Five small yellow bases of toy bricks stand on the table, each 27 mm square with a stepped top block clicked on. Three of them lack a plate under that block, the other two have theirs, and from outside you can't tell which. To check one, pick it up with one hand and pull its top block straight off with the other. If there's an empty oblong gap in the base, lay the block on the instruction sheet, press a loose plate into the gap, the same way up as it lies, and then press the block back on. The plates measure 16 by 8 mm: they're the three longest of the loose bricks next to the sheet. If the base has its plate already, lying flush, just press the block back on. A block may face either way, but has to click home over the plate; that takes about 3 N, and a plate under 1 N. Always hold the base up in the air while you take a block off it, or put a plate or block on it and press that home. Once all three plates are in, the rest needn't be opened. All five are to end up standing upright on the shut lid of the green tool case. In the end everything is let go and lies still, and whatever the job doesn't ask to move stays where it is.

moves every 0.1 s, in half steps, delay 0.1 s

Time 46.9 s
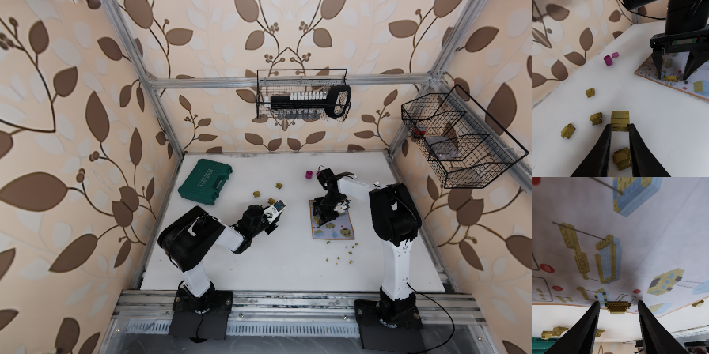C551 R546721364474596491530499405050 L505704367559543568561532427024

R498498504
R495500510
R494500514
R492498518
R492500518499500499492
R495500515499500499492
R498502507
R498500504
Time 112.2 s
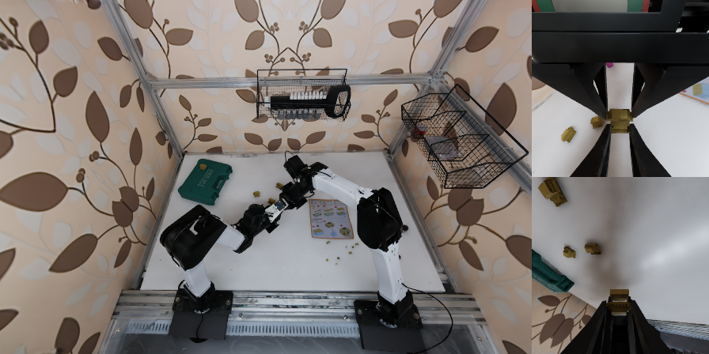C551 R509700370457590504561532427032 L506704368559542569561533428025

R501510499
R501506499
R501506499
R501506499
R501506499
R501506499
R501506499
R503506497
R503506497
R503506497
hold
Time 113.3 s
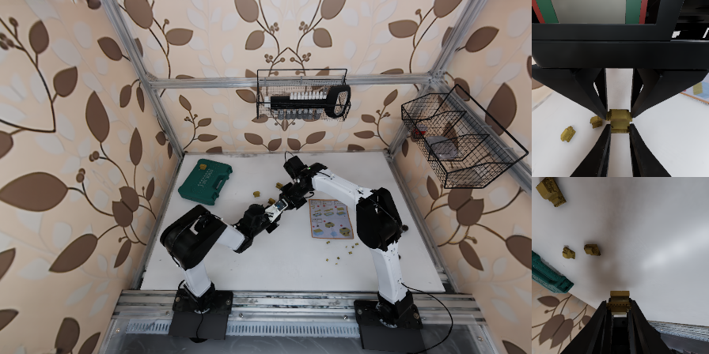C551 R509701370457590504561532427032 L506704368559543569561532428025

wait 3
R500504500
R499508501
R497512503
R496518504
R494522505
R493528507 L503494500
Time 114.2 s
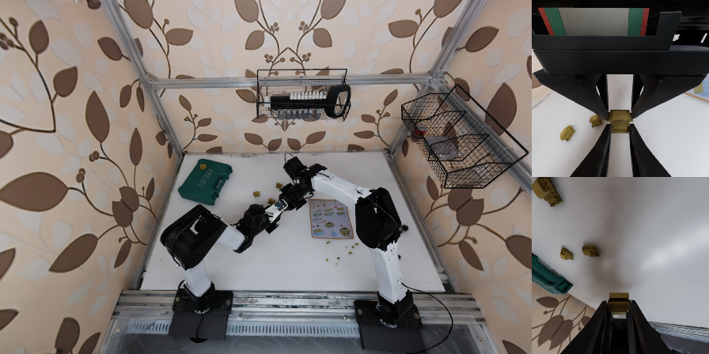C551 R508703370457590503561532427032 L505705368558544568561532427025

R490542510500498500490 L503492500
R488554514496498501490 L504488502
R487562515498496507490 L507484502506502495490
R490564518504496513490 L513474502506502492490
R494558520511498517490 L517462503510504488490
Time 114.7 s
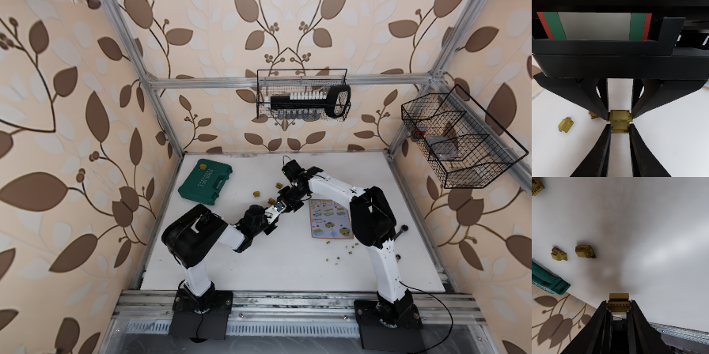C551 R505709370451587499561533428032 L502710367553551568561532428025

R495554521516498517490 L524452505513506485490
R502538526518502510490 L529440511518506481490
R508528531520504503490 L534430515520506478490
R509522530507504487490 L534430515520506478490
R510522531496504476490 L534432515519506476490
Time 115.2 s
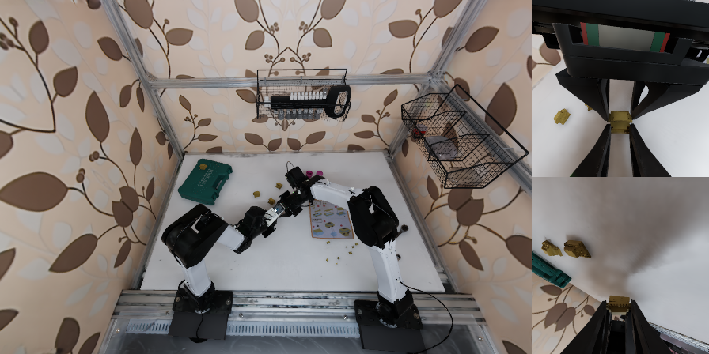C551 R503712368441581499558541429032 L501713366551555566560532427025

R512520530485502467490 L534432515519506476490
R515526527483502464490 L532440511516506479490
R521508516495506472490 L531446507515508481490
R528490506512510481490 L532450502513510482490
R534466501519514485490 L531454501513510485490
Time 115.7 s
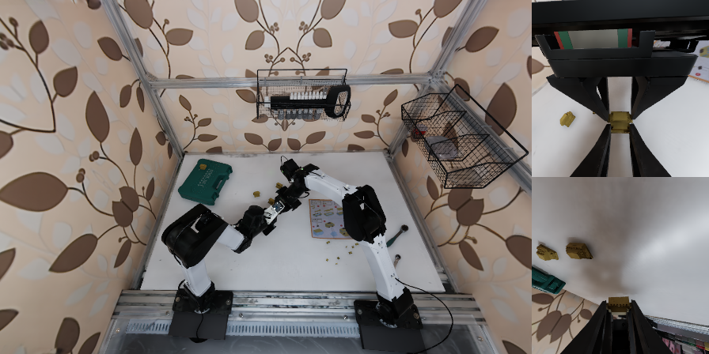C551 R504710370451587490564528428032 L502710367553550568563531429025

R535442497523514486490 L528456504513508488490
R521452502519510491490 L514464509512504492490
R508472503513506493490 L501484510506500497490
R500496500507504496490 L493506507
R497506497 L490516504494496505490
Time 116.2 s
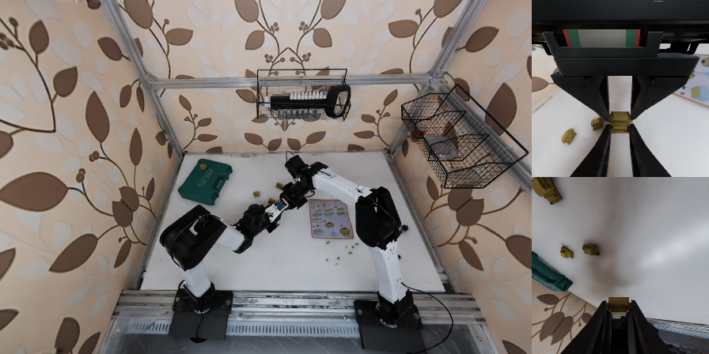C551 R509702370455589501562532428032 L506702368560540569561533428025

R496506496 L490516504494496505490
R494504497 L490514504496496504490
R497502497 L491514503496496504490
R497502497 L493514501496496504490
R497504494 L493514501496496504490
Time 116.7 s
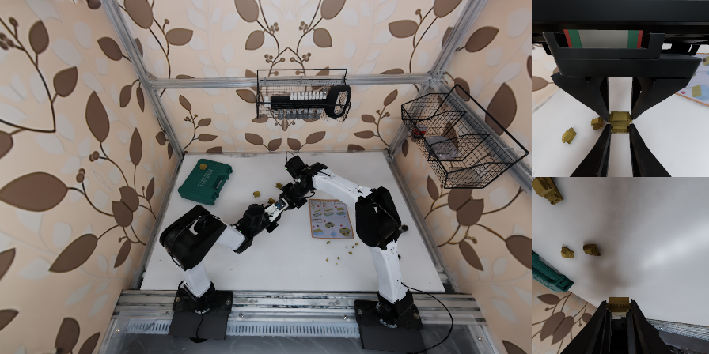C551 R509702370455589502561532428032 L506703368560541569561532428025

R497504494 L493514501496496504490
R497502494 L493512501
R497502494 L493512501
R497502494 L493512501
R497502494 L492512500
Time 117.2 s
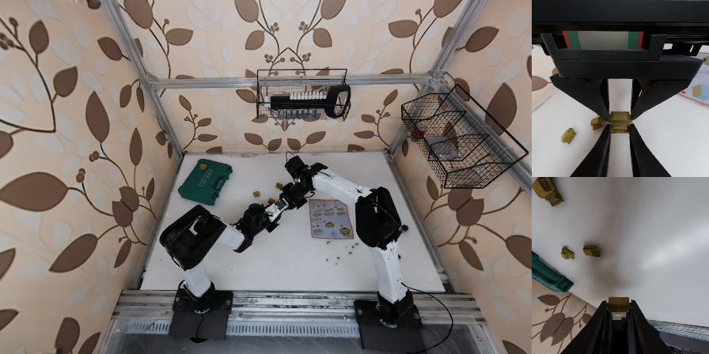C551 R509702370455589502561532428032 L506703368559542569561532428025

R497500494 L494510500
R499498496 L494508500
R500498494 L494506500
R502498496 L496506501
R502496496 L497506500
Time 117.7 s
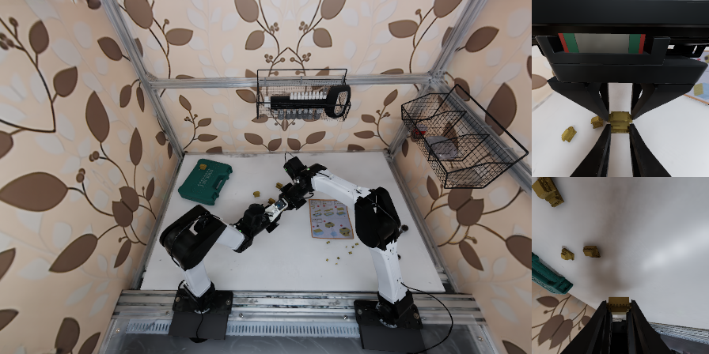C551 R508703370456590503561533428032 L506704368559543569561532428025

R500496497 L497504500
R500496497 L497504500
R503488494 L497504500
R504480493 L497504500
R504482493497500500530 L497504500
R504484493497500500530 L497506500
R502484493497500500525 L496510498
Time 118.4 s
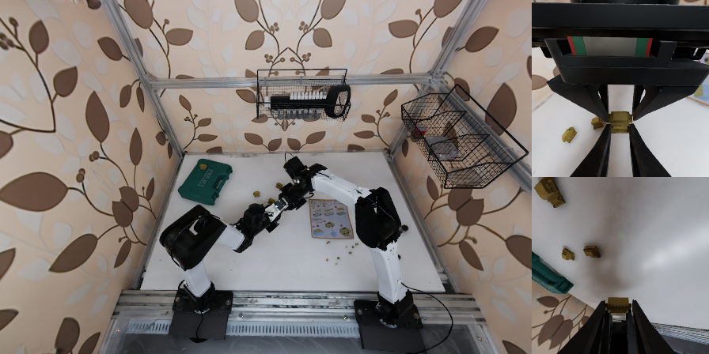C551 R508703369457590502562531428060 L507700369560538571563532429025

R503482503 L489532488493500510490
R504482507 L486544485488502514490
R504482507 L486542485488502514490
R520460509 L478542477490502512490
R535436514 L468538469490502512490
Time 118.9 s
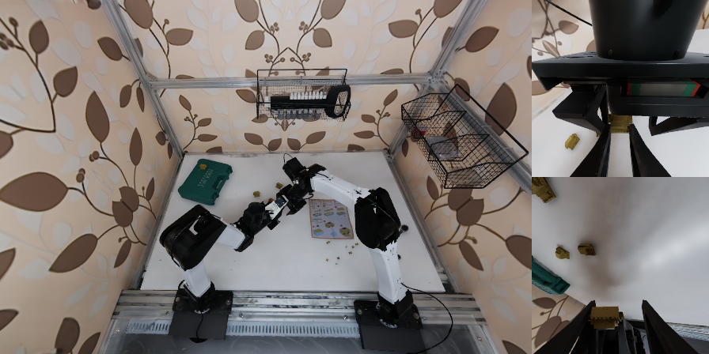C551 R509703368458591501562529427060 L507700369560538570563532429025

R548428518506498503500 L449526493491496505490
R562428524511498503500 L438504525494490500490
R566440520513496502500 L431490549497488494490
R544460511510494502500 L434488549496490493490
R522480506507494502500 L439488546496492490490
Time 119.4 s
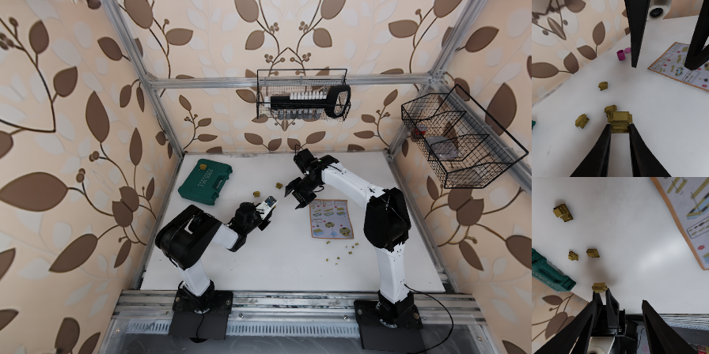C551 R519693371458591504560531426060 L493704374552543574569529434025

R508494503504494502500 L445484547496494490490
R501498501503496500500 L446480551497494489490
L446482554497494489490
L448488552496494490490
R500498503 L446496551493494490490
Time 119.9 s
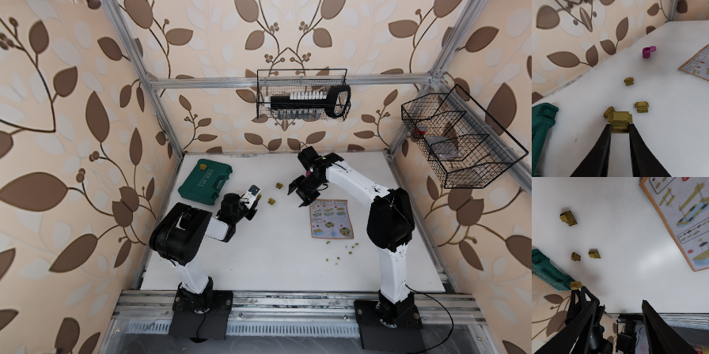C551 R520692371458591503561531427060 L479701385547540579577525442025

L445502549490494490490
R500498503 L445504549489494488490
R500498503 L443504551489494488490
R500496503 L443506551489494488490
R500496503 L443506551489492488490
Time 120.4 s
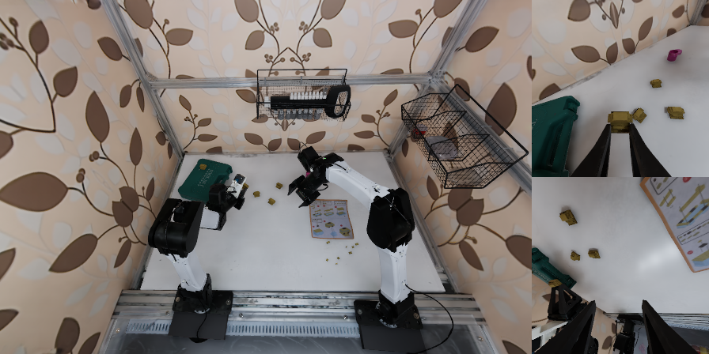C551 R520692371458591503562531428060 L465699397541539582584519449025

R500496503 L442510549489492488490
R500496503 L442512549489492488490
R500496503 L441512551489492488490
L441512551489492488490
L439512552489492488490
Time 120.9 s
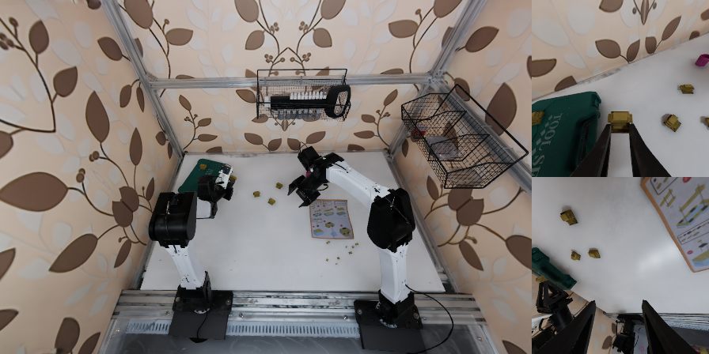C551 R520692371458591503562531428060 L451699408534540585590513458025

L441514551489492486490
L439516552489490486490
L441518551488490487490
L441518551488490487490
L438516551488490487490
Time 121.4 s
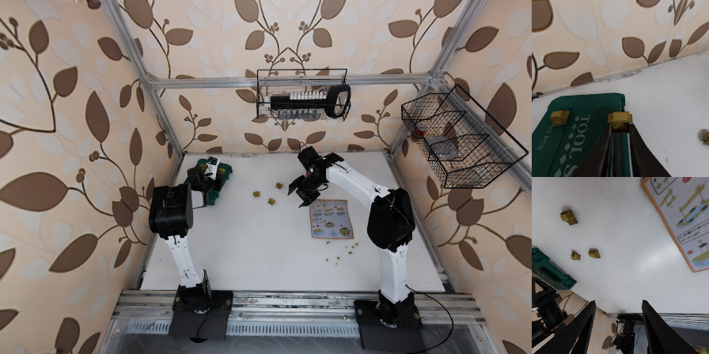C551 R520692371458591503562531428060 L437700420528540587594507467025

L435518551489490486490
L436520549489490486490
L461534531489494488490
L485548514490498493490
L503552500492502494490
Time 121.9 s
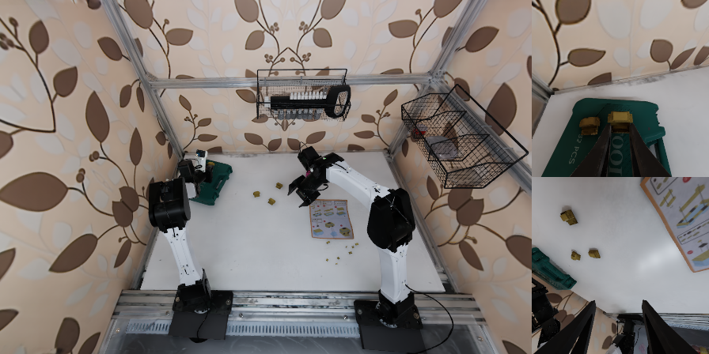C551 R520692371458591503562531428060 L425702429522541588597502475025

L506546497495504494490
L506532500497504494490
L506520500
L506516500
L507516499
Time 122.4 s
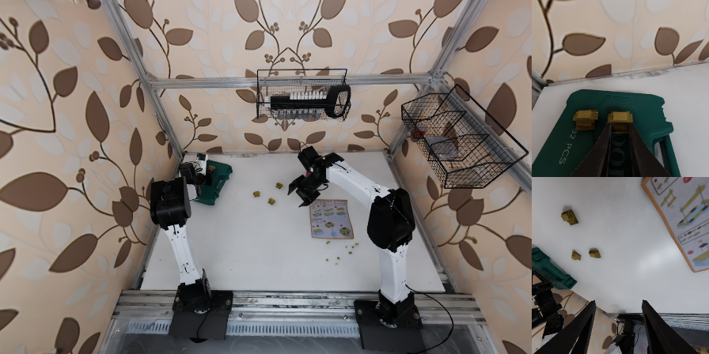C551 R520692371458591504562532428060 L425707428523543587597500475025

L506516497499504499521
L506516497497504497521
L506516497497504497519
L506516497
L506514497
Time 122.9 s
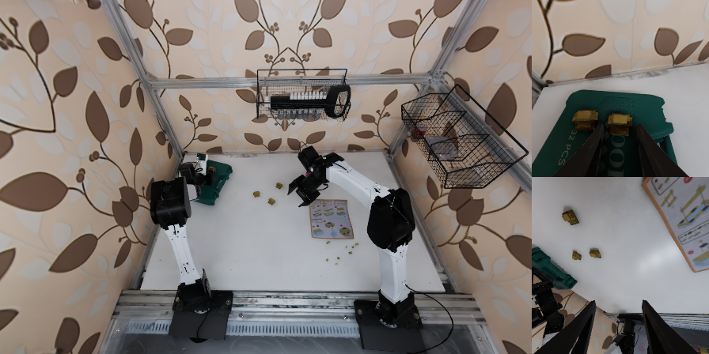C551 R520692371458591504562532428060 L425707428523543587597500474044

L504510499
L498488486
L494474473
L506460448
L516446430499504501500
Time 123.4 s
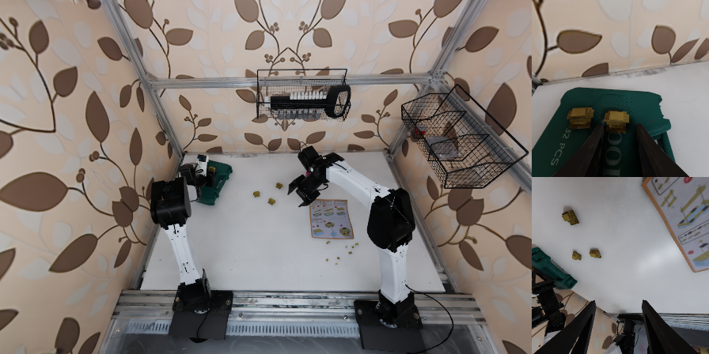C551 R520692371458591504562532428060 L426708425525543586596498473045

L517444442
L538446459506508503500
L558462465506510503500
L570478458501512501500
L583474460503512503500
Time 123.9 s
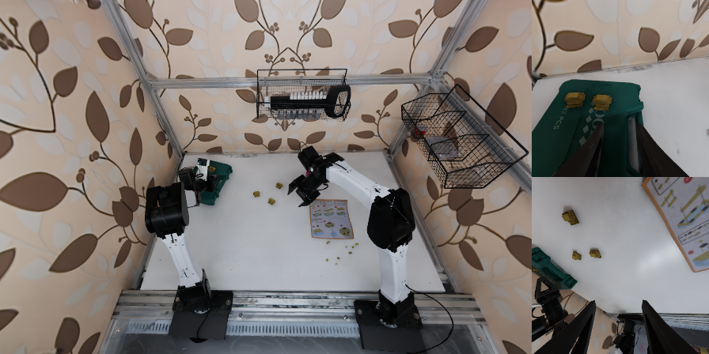C551 R520692371458591504562532428060 L432704416529545585595496470045

L580464465507510504500
L574460468510508505500
L572464468510506505500
L569468468508506503500
L567470469508504503500
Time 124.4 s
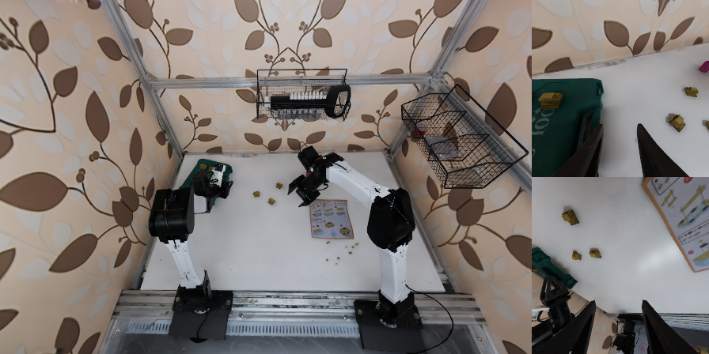C551 R520692371458591504562532428060 L451705406539547580591496458045

L566474471510504502500
L569480471510504502500
L564486472510504502500
L566490474510504502500
L564490475510502502500
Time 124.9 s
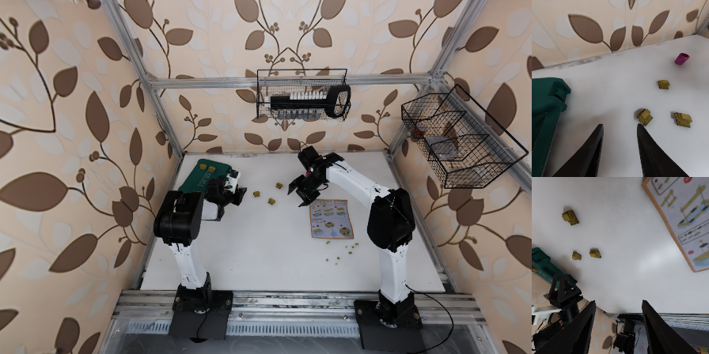C551 R520692371458591504562532428060 L468707399545547576587497450045

L564496475508502500500
L563502473507502502500
L563510473506502500500
L556518475504502502500
L537514484
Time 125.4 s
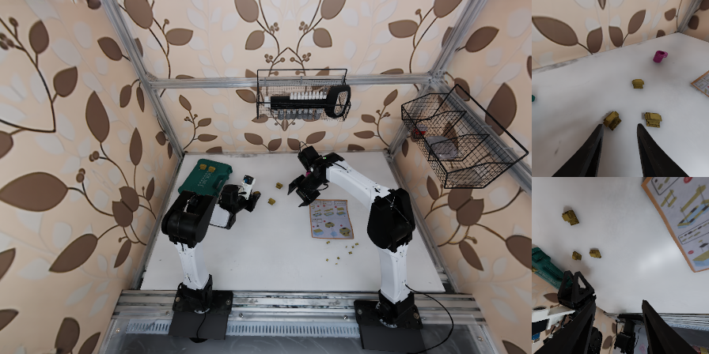C551 R520692371458591504562532428060 L483710392551545573582498443045

L527508488504496502500
L523502492504496502500
L526504489
L522508488501498501500
L516508491
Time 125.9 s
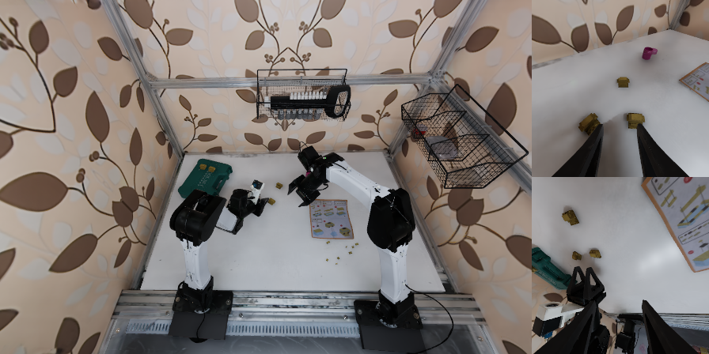C551 R520692371458591504562532428060 L491712389553545571580499441045

L509506495
L509504495501496501500
L509504495
L509504495
L509506495501496501500
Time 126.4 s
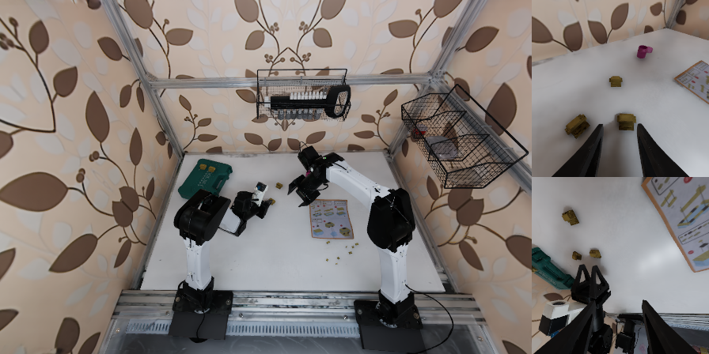C551 R520692371458591504562532428060 L494713387554545571580499440045

L503504497
hold
L493498501
L494498500
L494498500
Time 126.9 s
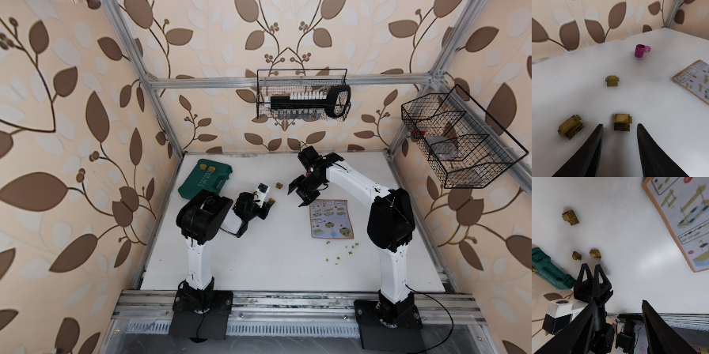C551 R520692371458591504562532428060 L495714387554545571580499440045

hold
L499496501
L500494500
L501494501
L503494500
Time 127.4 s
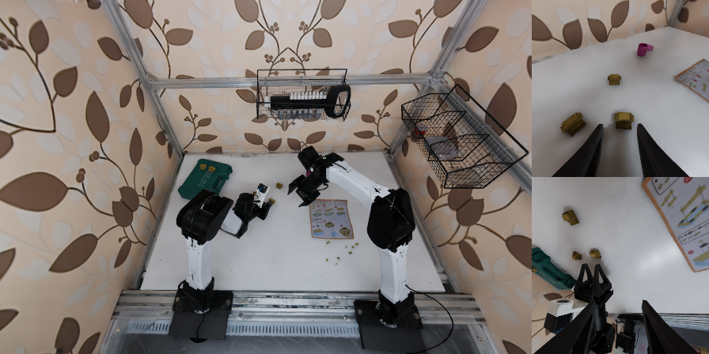C551 R520692371458591504562532428060 L494714387553546572581499441045

L503494500
L501494501
L501494501
L501494501
L499494501
L499494501
L500496500
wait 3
L504512504500504500500
L510520507500508500500
L512526510500510500500
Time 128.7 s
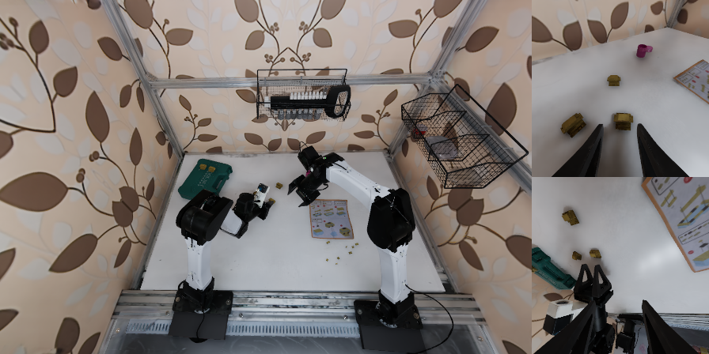C551 R520692371458591504562532428060 L495714387553545572581499441045

L517532509500512500500
L515528507500510500500
L511524506501508501500
L508524506503506500500
L507526507503506500500
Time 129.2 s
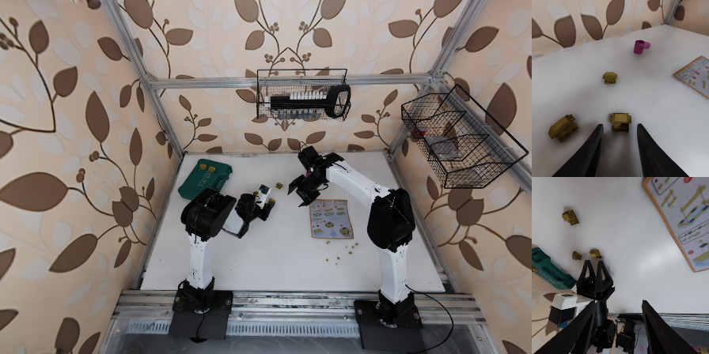C551 R520692371458591504562532428060 L496717387555545570579499438045

L505530506
L505522506
L507514507
L505508509
L505510506
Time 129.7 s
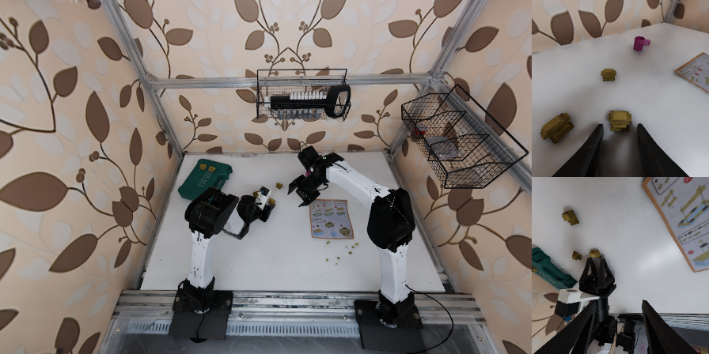C551 R520692371458591504562532428060 L497719387556545570578499438045

L504512504
L504514504
L503512503
L501508501
hold
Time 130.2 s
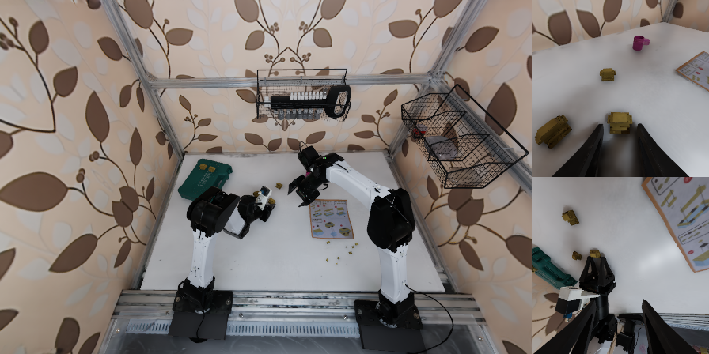C551 R520692371458591504562532428060 L497721387557545569577499437045

hold
hold
hold
hold
L499502501499500501460
L499500501499500501460
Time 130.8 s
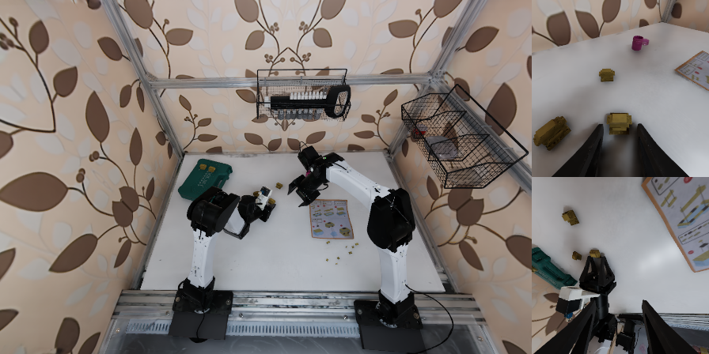C551 R520692371458591504562532428060 L497721388557544569577499436025

L499500501500500500475
L500504497499500501476
L500504497497500500476
L500504497
L503484486500502503490
L508462476503504506490
L515446455512508513490
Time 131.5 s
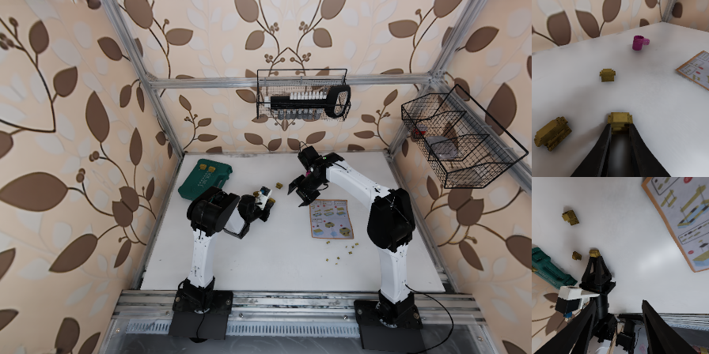C551 R520692371458591504562532428060 L497720387557546568577500436024

L524432438522512520490
L520452451519510518490
R477508499 L514462451519510520490
R455516499 L510464447521508522490
R455516499 L504468452516506520490
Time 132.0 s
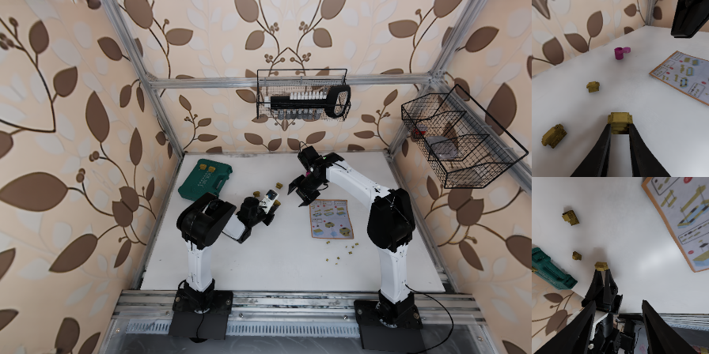C551 R519691371458591505561532428060 L502711377559544568570514430024

R455530493 L513460452519508518490
R465538492 L508462462519506518490
R469542491 L504470458518504519490
R476542489 L504476463515504516490
R481550488 L496484479510500510490
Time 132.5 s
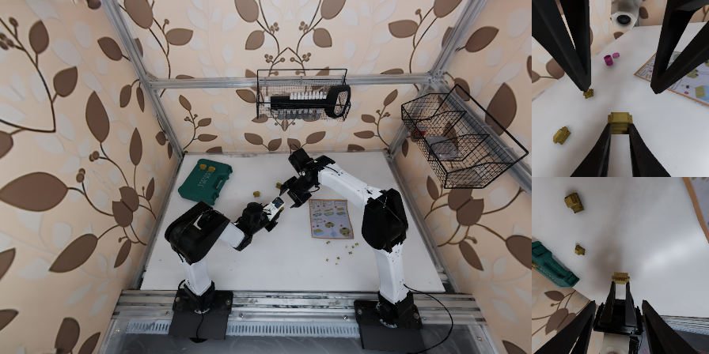C551 R511693370456590506561534429060 L506705368562542567561528426024

R486552491494500497500 L489492491504496507490
R487552493494500497500 L489496494503496506490
R489550491494500497500 L490494495
R492542491494500497500 L493492496
R492540491494500497500 L493490496
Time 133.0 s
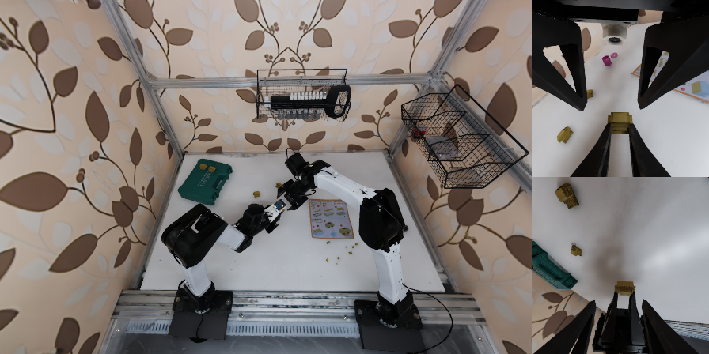C551 R509697371456590506561535429060 L506705368560543567560531426024

R490542490496500496500 L496490496
R492546488495498494500 L497494497
R493544487493498496500
R496540487493498496500
R499532487493500496500
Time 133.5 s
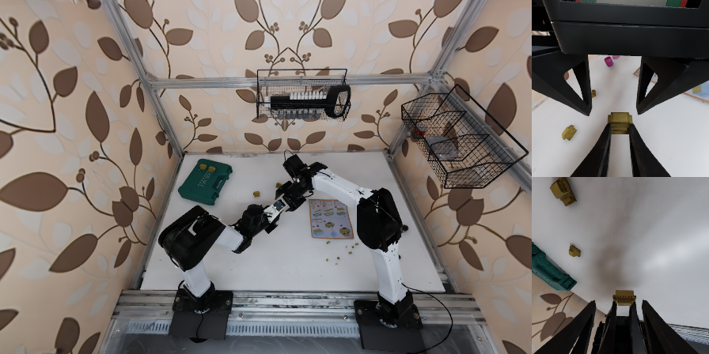C551 R507700371456590506561535429060 L505704367559543569561532428024

R500530489493500496500
R499530487493500496500
R499530487493498496500
R502526487494498497500
R502518490
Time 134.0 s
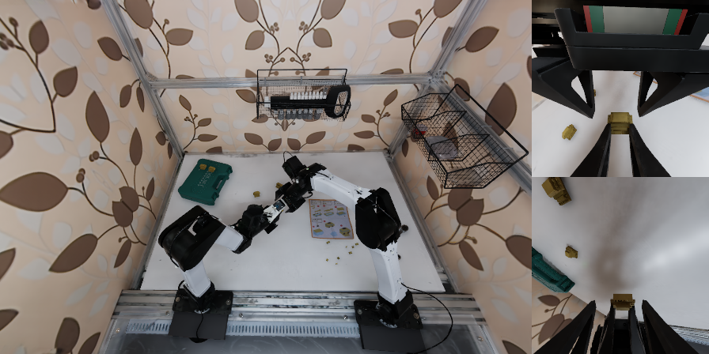C551 R507703370457590504562533428060 L505704367559543569561532428024

R502506496
hold
R499496501
hold
hold
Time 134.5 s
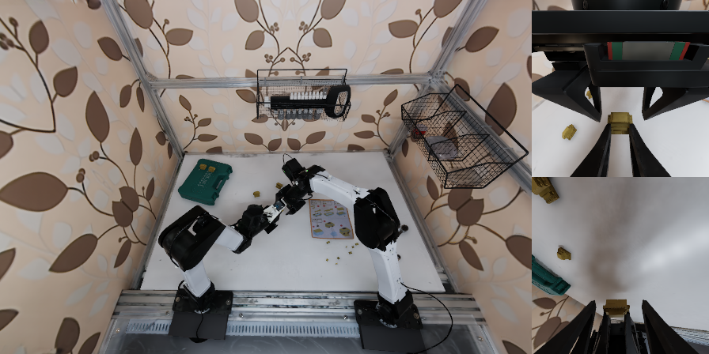C551 R508704369458590504562532428060 L505704367559543569561532428024

R500498500500500500460
R500498500500500500460
R500498500500500500460
R500498500500500500470
R500498500500500500470
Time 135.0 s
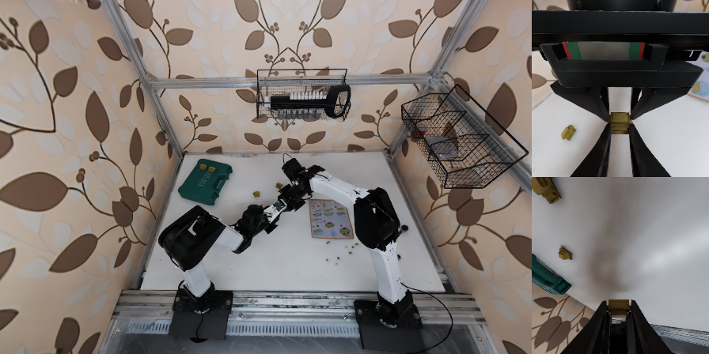C551 R507704370457590504562532428032 L505704367559543568561532427024

R500498500500500500470
R500488500497500497490
R501478499495500494490
R506468497490500490490
R509466495486500488490
R510462493485500487490 L497510497
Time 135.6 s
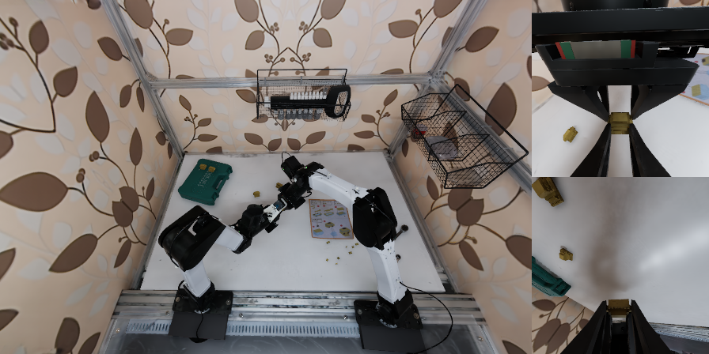C551 R508701370462592501563527427032 L505702368560539569561533428024

R513460490483500488490 L496516496494498503490
R514456489487500493490 L496520496493498504490
R517454486492500497490 L495522494491500505490
R515456486501500507490 L493526493491498508490
R513460490510500513490 L494518497494498505490
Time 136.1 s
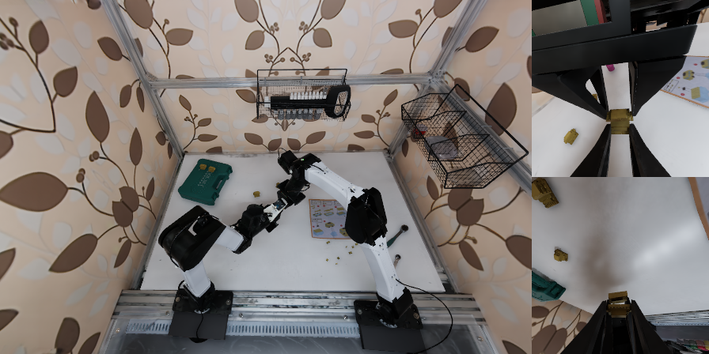C551 R509698369467594495565518426032 L505704367559543568561532427024

R507466493518500519490 L500496503
R496462504525500523490 L505484506506500495490
R490460515525500523490 L508480506507502493490
R487460521521500519490 L508480506507502493490
R490464518514500515490 L507482504506502495490
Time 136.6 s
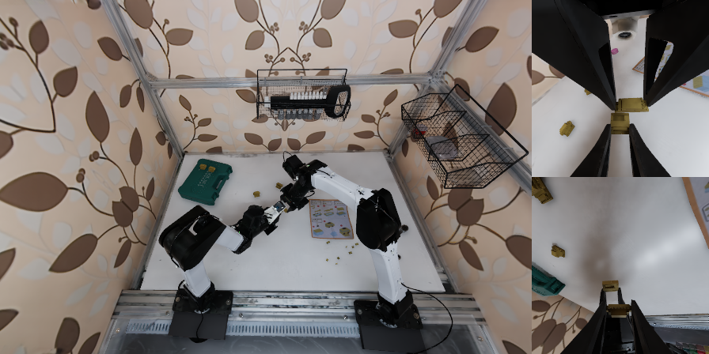C551 R510699367462592500564526427032 L504705367558545568561532427024

R494466511510500510490 L504486504504500496490
R498468507507500507490 L503490503
R501470504507500507490 L503492503
R500472503505500506490 L501494501
R501478501504500504490 L501496501
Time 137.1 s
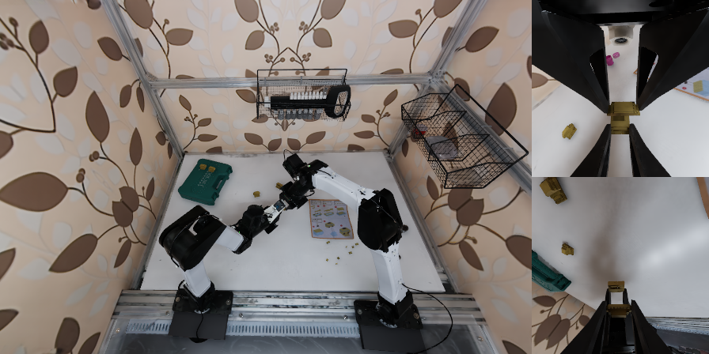C551 R510696368459591503563530428032 L505704367558543569561533428024

R500488503 L501496501
L501496501
L501496501
L501496501
hold
L501496501
hold
L501496501
hold
L501496501
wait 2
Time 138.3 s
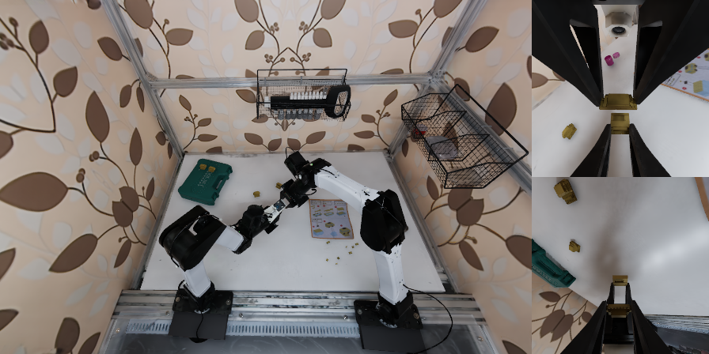C551 R509694368458591505562533429032 L505704367558543569561532428024

R500506500
R500506500
R500506500
R501506499
R501506499
R527516488496484493490
R554526476492470486490
R577538471489458480490
R589546468486452477490
